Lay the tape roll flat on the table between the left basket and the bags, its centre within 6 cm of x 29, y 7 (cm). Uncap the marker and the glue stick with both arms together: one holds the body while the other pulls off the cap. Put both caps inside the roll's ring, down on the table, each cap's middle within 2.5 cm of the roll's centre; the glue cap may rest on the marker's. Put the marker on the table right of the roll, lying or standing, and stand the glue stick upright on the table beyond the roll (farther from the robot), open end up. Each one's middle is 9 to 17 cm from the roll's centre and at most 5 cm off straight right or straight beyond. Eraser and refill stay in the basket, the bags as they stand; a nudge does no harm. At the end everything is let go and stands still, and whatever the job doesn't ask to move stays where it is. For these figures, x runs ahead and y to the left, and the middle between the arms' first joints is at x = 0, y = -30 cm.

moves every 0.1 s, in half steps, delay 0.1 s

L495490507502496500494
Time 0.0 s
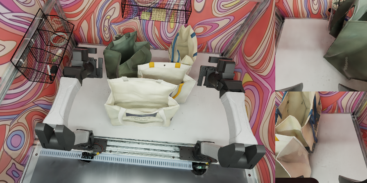C561 R591686366508569572599500490073 L442687380509569572599499489074

L487478513506490499494
L473452533512480497492
L456434546518468496500
L443424559520458494491
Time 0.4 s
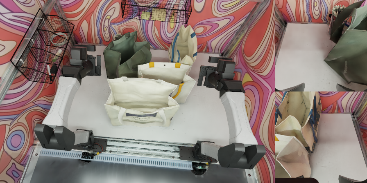C561 R591686366508569572599500490073 L440681382507565576600499492063

L440428566518452494500
L444432571516450495492
L446432571516448495500
L450432571515446493493
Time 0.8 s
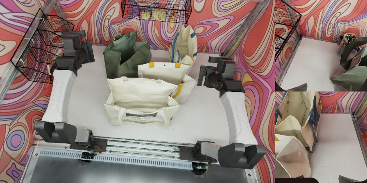C561 R591686366508569572599500490073 L433664392492553585599497511053

L454432566515446493500
L455444562513444493495
L455458558509444493500
L454490550505448493495
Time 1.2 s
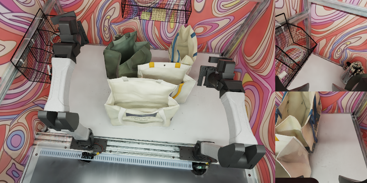C561 R591686366508569572599500490073 L426646404472538588593489534047

L457516540501452494500
L462536527495460494500
L468536527497466494500
L472532525499472494500
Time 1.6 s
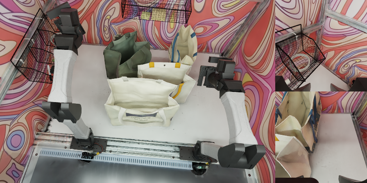C561 R591686366508569572599500490073 L420642410455533583584484551041

L474532520500474496500
L476528522500478496500
L478526526502480496500
L484524524502484498500
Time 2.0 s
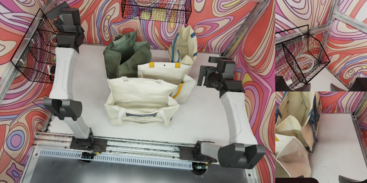C561 R591686366508569572599500490073 L417643412448532579579482559041

L484522524502484498500
L482522526502484498500
L482526528502484498500
L486526525500488498500
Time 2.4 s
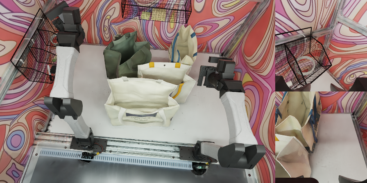C561 R591686366508569572599500490073 L416642413444530577575480563041

L490526519498490498500
L491524517498492498500
L493524517498494498500
L493524517498494498500
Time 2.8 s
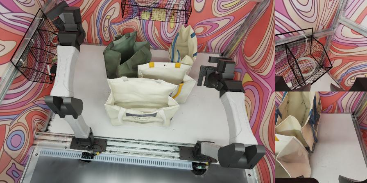C561 R591686366508569572599500490073 L415643414442529576574479564041

L495524514
L495518510
L496510502
L496502500
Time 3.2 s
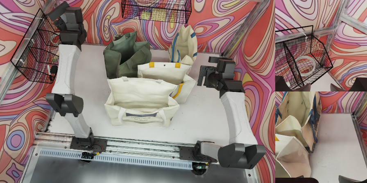C561 R591686366508569572599500490073 L415645416441531574572480566041

L498500498
hold
hold
hold
L490506519498500498468
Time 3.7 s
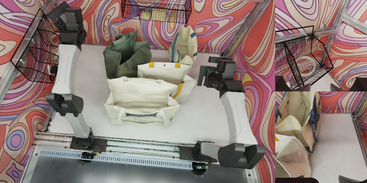C561 R591686366508569572599500490073 L414645416440530574572479566041

L479510538498500496468
L465516559497498492480
L460530568493500491500
L464540565491502489500
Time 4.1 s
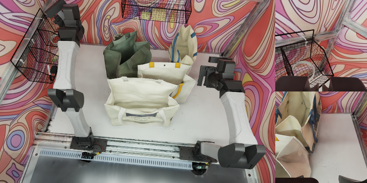C561 R591686366508569572599500490073 L409645423438529573569477569009

L467552557489502489500
L468560551489502489500
L479554536491502489500
L477552532493502489500
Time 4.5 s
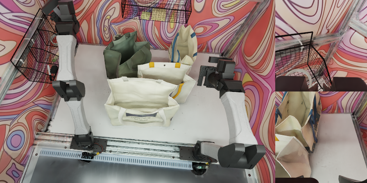C561 R591686366508569572599500490073 L400650434436531570565474571010

L476550528497500488500
L486536521497502490500
L485534517499502488500
L488532521501504488500
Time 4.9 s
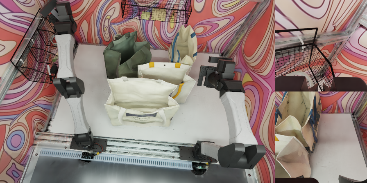C561 R591686366508569572599500490073 L395656437435534568562472574010

L493526515501504488500
L493528513497506490500
L497530512495508490500
L501528510495510492500
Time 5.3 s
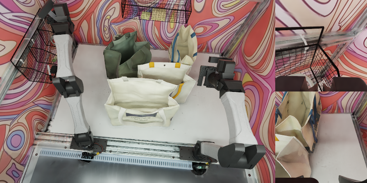C561 R591686366508569572599500490073 L391659439435536567559469574010

L505530508493510493500
L504530504491510493500
L504524504493510493500
L506524503491510495500
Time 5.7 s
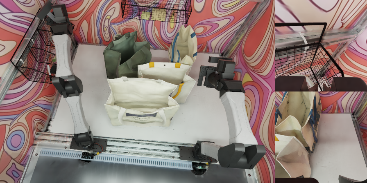C561 R591686366508569572599500490073 L390662440437538568560468573010

L504526502491508495500
L504530502490508495500
L506528501490508495500
L508528501490508495500
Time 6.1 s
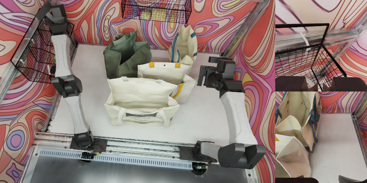C561 R591686366508569572599500490073 L389662440437538568560468573010

L510526499490508495500
L512522497490508495500
L512520497492508497500
L512520497492506497500
